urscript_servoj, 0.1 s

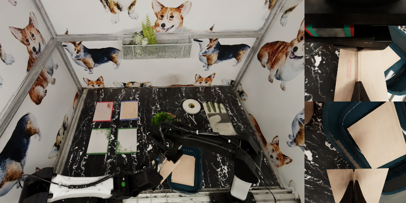R joints 57 104 84 -71 1 105, 175 -20 113, 0 -2 -100, -72 -70 1, 2. L joints -82 60 28 -12 -27 -25, 122 34 116, 55 -55 -63, -70 -71 0, 1. Camera -121 66 894, 64 -1 -77, -2 -100 -1
servoj([1.0024, 1.8156, 1.4713, -1.2347, 0.0202, 1.8336]) # right
rq_move(249) # right
servoj([-1.4246, 1.0473, 0.4816, -0.2126, -0.4786, -0.4328]) # left
rq_move(251) # left

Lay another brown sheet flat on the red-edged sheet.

servoj([1.0004, 1.8084, 1.4661, -1.2271, 0.0081, 1.8235]) # right
rq_move(255) # right
servoj([-1.4256, 1.0536, 0.4812, -0.2340, -0.4752, -0.4350]) # left
rq_move(255) # left
